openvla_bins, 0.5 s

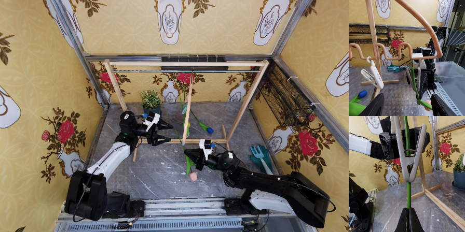R 58 169 712, -94 -32 16, 32 -58 75, 3. L -23 76 674, 99 10 -8, -13 73 -67, 65. Camera 894, 1 -64 -77

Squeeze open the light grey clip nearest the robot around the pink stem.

128 128 128 128 128 128 0 128 128 128 128 128 128 185
